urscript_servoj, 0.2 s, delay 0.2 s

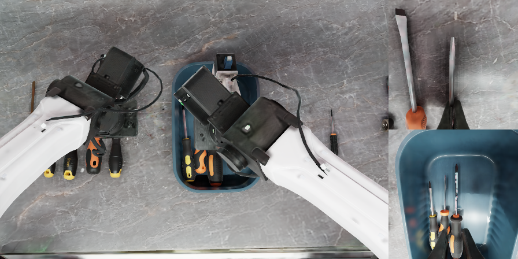R joints 46 102 74 -49 4 44, 275 -43 89, 22 12 -97, 3 -99 -11, 20. L joints -30 106 64 -43 -4 -29, 295 150 14, 9 2 -100, 0 -100 -2, 4. Camera 159 -1 777, 16 0 -99, -1 -100 0
servoj([0.8057, 1.7794, 1.2994, -0.8496, 0.0753, 0.7645]) # right
rq_move(202) # right
servoj([-0.5227, 1.8521, 1.1156, -0.7532, -0.0639, -0.5049]) # left
rq_move(244) # left

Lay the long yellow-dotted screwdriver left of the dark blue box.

rq_move(204) # right
servoj([-0.5256, 1.8456, 1.1242, -0.7426, -0.0619, -0.5084]) # left
rq_move(255) # left
